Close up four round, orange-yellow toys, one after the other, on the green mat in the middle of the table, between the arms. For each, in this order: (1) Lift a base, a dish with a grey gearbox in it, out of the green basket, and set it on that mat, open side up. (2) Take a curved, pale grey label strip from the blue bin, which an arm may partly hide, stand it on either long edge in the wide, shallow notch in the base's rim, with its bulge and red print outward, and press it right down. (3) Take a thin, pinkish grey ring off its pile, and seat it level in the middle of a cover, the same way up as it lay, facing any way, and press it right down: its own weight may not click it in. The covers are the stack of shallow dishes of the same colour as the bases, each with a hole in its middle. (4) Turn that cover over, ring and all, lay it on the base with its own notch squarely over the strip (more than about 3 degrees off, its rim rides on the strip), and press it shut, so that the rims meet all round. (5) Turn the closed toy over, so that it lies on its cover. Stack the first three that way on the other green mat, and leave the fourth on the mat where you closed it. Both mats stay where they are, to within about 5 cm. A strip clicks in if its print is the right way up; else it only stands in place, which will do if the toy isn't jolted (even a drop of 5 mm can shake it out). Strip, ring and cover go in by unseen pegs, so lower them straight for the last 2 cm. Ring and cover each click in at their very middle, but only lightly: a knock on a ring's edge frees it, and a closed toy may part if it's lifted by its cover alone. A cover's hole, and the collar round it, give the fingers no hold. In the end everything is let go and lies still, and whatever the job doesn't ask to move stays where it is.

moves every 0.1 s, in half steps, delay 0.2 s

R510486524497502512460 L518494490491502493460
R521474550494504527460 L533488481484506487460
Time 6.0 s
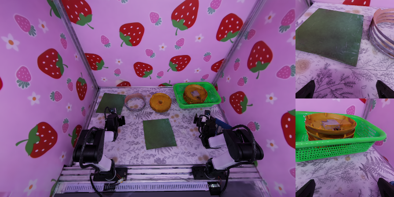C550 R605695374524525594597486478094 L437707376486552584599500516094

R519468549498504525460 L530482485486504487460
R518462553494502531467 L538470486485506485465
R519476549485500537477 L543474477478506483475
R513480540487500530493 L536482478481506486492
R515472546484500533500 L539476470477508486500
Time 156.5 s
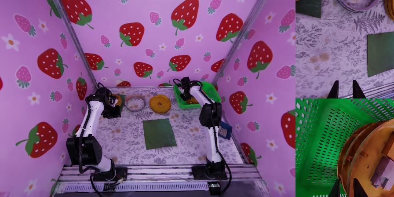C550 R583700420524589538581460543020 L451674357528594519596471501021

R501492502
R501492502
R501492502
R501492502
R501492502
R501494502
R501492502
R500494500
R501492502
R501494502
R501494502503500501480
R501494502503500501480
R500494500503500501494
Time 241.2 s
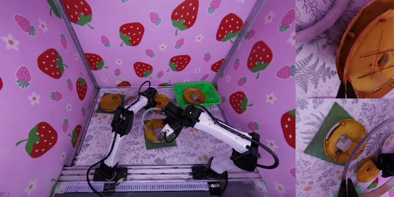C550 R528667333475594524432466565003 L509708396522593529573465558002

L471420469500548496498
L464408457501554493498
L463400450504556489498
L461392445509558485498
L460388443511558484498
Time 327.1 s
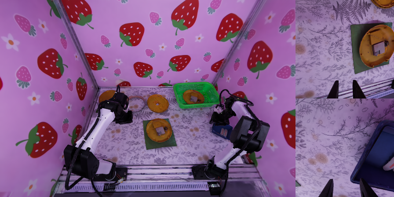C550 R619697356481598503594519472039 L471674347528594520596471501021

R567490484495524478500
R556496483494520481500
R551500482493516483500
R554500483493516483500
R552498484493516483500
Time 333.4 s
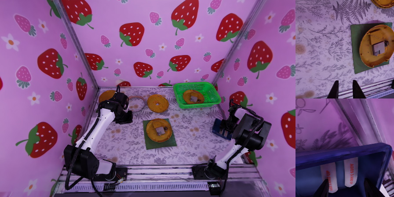C550 R645713347516598492582483446053 L471674347528594520596471501021

R493504499
R493504499
R493504499
R493504499
R491504499
R491504499
R491504499
R491504499
R492504501
R494488501
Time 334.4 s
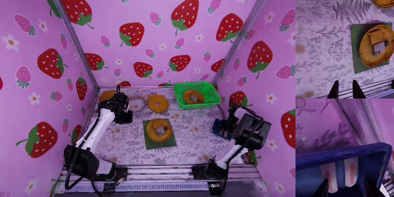C550 R645713347517598492582482446053 L471674347528594520596471501021

R494472501501500506500
R494450501503500512481
R496426506509498516480
R506398519522498521489
R509382520530498524500
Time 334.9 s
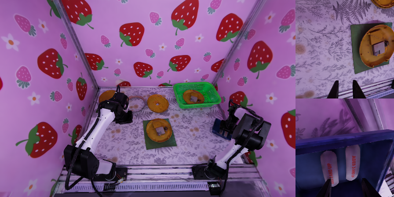C550 R642711345512599487582483446040 L471674347528594520596471501021

R504402515527498517500
R499426513521496508500
R497452514517494504500
R502460519515494500500
R508460523515496496500
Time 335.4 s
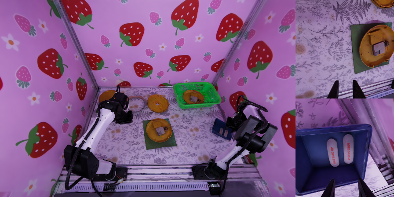C550 R643701345499600493582496443034 L471674347528594520596471501021

R512460523517496493500
R513464520515498494500
R510474513511498495500
R506486508507500497500
hold
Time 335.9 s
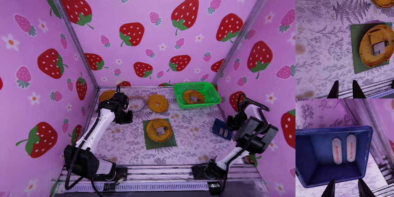C550 R643697347500600498583499445034 L471674347528594520596471501021

hold
hold
hold
hold
hold
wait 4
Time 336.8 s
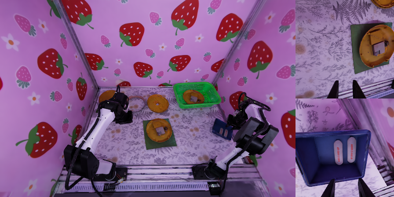C550 R643695348501600500584500445034 L471674347528594520596471501021

R499504498
R497528514498500501495
R496552530498500501495
R496556532
R496570530
R497570523
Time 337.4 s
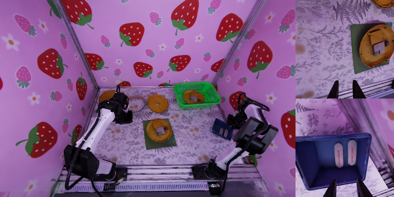C550 R644698350501600502583500445030 L471674347528594520596471501021

R499566518
R500560515
R500552511
R499546509
R499542507
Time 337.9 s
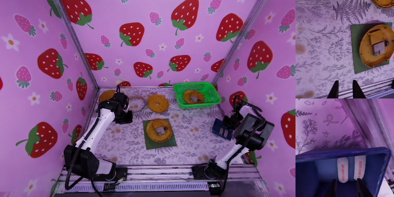C550 R643707353501600501583500445030 L471674347528594520596471501021

R496540506
R495540504
R494538502
R494534501495500504500
R494532501495500504500
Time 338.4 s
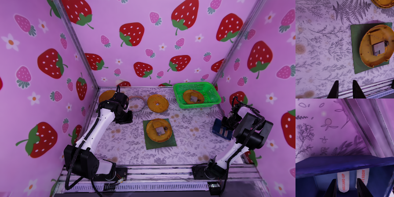C550 R643711354502600502583500444030 L471674347528594520596471501021

R494530501495500504500
R494528501495500504500
R491526499493500505500
R490524498493500505500
R490524498493500505500
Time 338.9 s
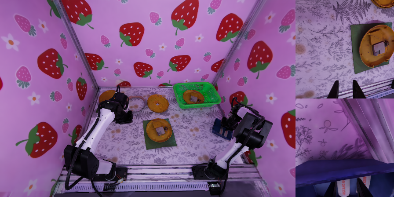C550 R644713354502600503583500444030 L471674347528594520596471501021

R492522497493500505500
R493520499495500504500
R496510500
hold
hold
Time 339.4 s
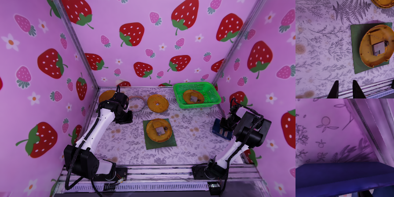C550 R643715354500600500583500444030 L471674347528594520596471501021

hold
R502500499500500500482
R500500500500500500482
R500500500500500500490
R500500500500500500494
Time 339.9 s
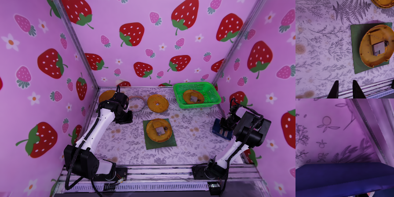C550 R643716354500600500583500444020 L471674347528594520596471501021

R500500500500500500494
R502500499500500500494
R502500499500500500504
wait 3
R500470500
R500440500
R500430500
R482416503506502499500
R461408500512504502500
R458416498512506502500
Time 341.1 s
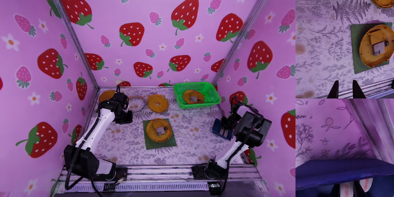C550 R643712354499600499583500444019 L471674347528594520596471501021

R441430499517508504500
R428446499520512507500
R411454495522514510500
R433464501518512507500
R438464507523514508500
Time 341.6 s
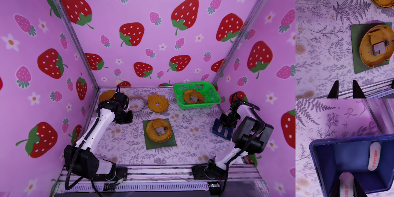C550 R632701354497600507581506442019 L471674347528594520596471501021

R434470509524516509500
R417468505527516512500
R435468511525512509500
R436468512526514510500
R432472514527514512500
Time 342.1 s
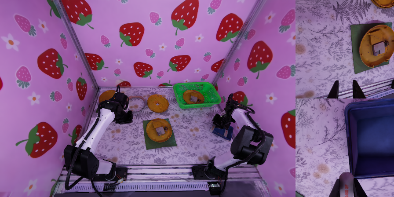C550 R617697352492598517577517438019 L471674347528594520596471501021

R415474510529514516500
R436472512525512513500
R437472516526512515500
R432474519527512517500
R415476515528510520500
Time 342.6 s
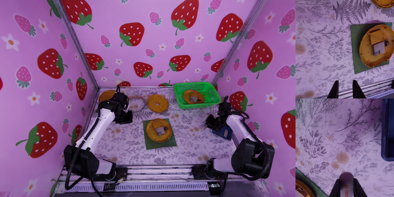C550 R603694352485595529572530437019 L471674347528594520596471501021

R435474515525508518500
R438472518526510519500 L516500497497510499500
R432472519527508521500 L533502497495520498500
R412474514527506523500 L548502495493528499500
R433472516526506519500 L540500496493524499500
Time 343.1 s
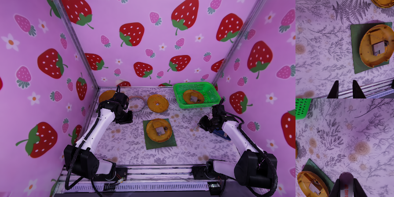C550 R589694352477589539566544438019 L472674347528594519596471500021

R434470520527506521500 L541496495495524498500
R433470520527504523500 L546496491494526496500
R415470515529500527500 L557496491493532494500
R434468518527502523500 L546498491494526496500
R434466518528502525490 L546498491494526496500
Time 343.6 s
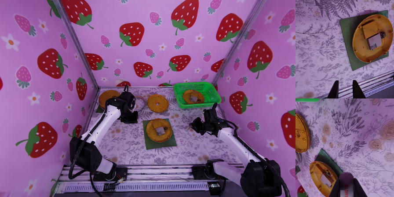C550 R574693350466582546560556443019 L480675346530595511595471487021

R427464518529500527490 L552498489494528496500
R412464512532498530504 L562498488493534494500
R434462518528500525500 L550500489493526494500
R436456519531502526500 L549500488491526495500
R432450519532502530490 L553500486491528495500
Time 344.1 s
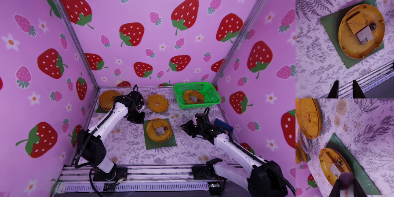C550 R558694347452573549554568451019 L491676345533594502591469472021

R416452508533500531490 L566500487491534495500
R438452512529502527504 L550500485494526496500
R440444513531504530500 L548502484492526497500
R436442508530504535500 L549500483492528497500
R423446494529500538490 L562500486491534495500
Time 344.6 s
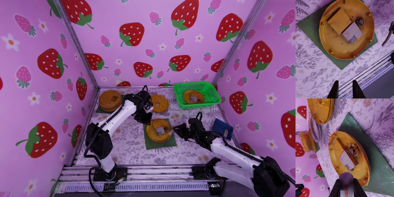C550 R544693344441562552547579460019 L501677344534594493585467459021

R444448502524502531490 L575506481489540496500
R471448519521508524504 L571506478488540497500
R490448528519512518500 L564504477489536496500
R498458525516510513500 L551502476489530496500
R500466520513508510500 L540502476491524495500
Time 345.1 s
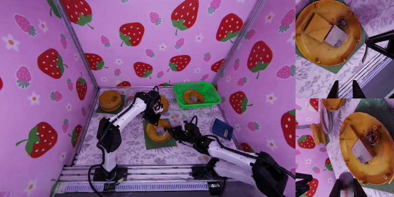C550 R534691341432550553538586467019 L513678343533593485575464445021

R501470517512506508490 L533502481491522495500
R500474515511504506490 L530502483492518497500
R499480509509504505504 L526502484492516497500
R500486504506502504500 L522502484492514497500
R501492502 L520502485494512496500
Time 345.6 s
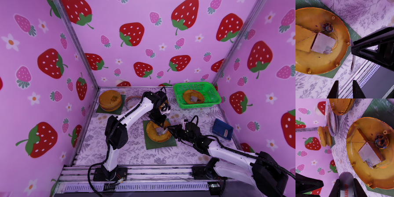C550 R534687343432545558533589470019 L522679341532592478565461434021

R502498499500500500490 L520502487495512498500
L520504487495512498500
R501502497499498498504 L517504488495510498500
R501504497 L510504489493508499500
R499504498 L505502491493504499500
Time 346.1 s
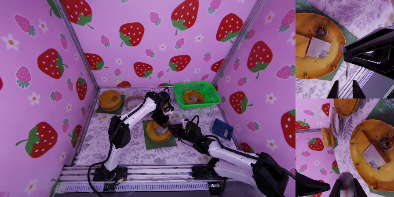C550 R534685344432542560531591472019 L526679340532592476561461431021

R498506496497498499490 L505502491493504499500
R498504496 L503502492493504499500
R499504498497498499504 L503502492493504499500
R499504498 L501502493
R499504498 L500500496
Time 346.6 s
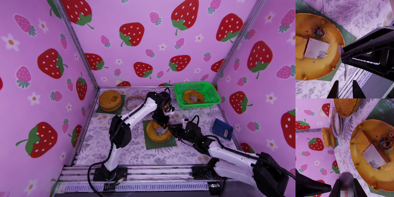C550 R534685344432542560531591472019 L526679340532591474559460430021

R499502498500500500490
hold
R500502500500500500504
hold
hold
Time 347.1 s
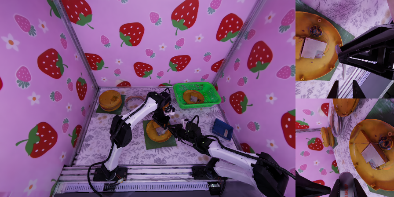C550 R534686344432543559532591471019 L527679339532590472558458430021

R500500500500500500490 L504512498501500502500
L507518497500502504500
R500500500500500500504 L507520497
L507524495
L507522497
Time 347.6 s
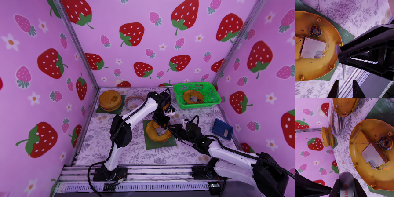C550 R534686344432543559532591471019 L527680339532590471558458430021

R500500500500500500490 L506520498
L505524496
R500500500500500500504 L505524496
L504524494
L503516497
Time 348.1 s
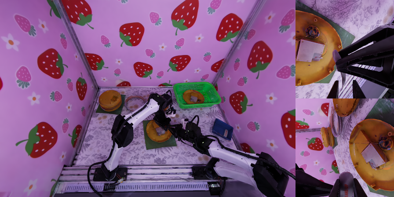C550 R534686344432543559532591471019 L528683338530590470557457430021

R500500500500500500490 L502510499
hold
R500500500500500500504
L497502499
L497502499
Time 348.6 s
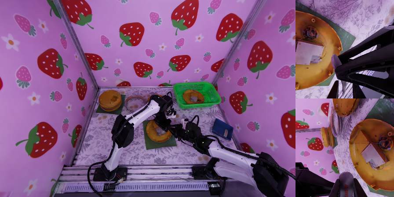C550 R534686344432543559532591471019 L529685337530590470557457430021

R500500500500500500490
hold
R500500500500500500504 L496496502
L498494501
L498492501
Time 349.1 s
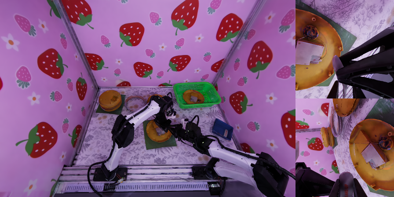C550 R534686344432543559532591471019 L529686337529591470558458430021

R500500500500500500490 L498492501
L500492500
R500500500500500500504 L499492498501500497479
L500494500501500497479
L500496500499500498494
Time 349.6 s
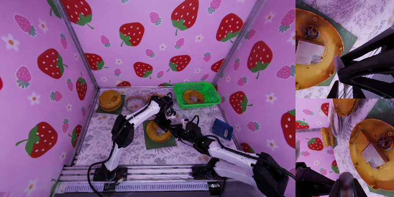C550 R534686344432543559532591471019 L529686337529591471559459430021

R500502500499500498490
hold
R500502500499500498504
hold
hold
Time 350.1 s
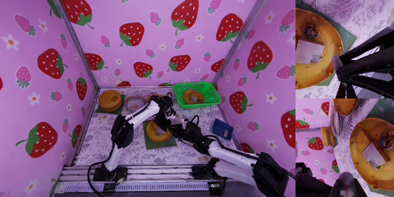C550 R533686344431542559531591472019 L529686337530591471559458430003

R503502501499500498490
hold
R500502500499500498516
R500502500499500498516
R500500500500500500512
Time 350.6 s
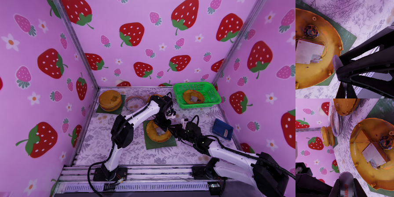C550 R533686344431542559531591472020 L529686337530591471558458430003

R499494503
R497492503
R497492503
R508486494
R520480485
R528476475
R532482469 L499504498
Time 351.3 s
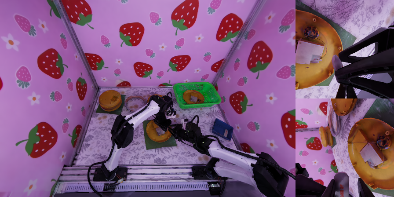C550 R534687343431544558533590471033 L529685337530591471558458430003

R551518476495496483466 L491522489507510506498
R571552487492494466466 L483538481513522510498
R569562492490492463486 L480544478516524511498
R566560482489484459500 L480536478524530511498
R564552477489476459500 L480528485534532507498
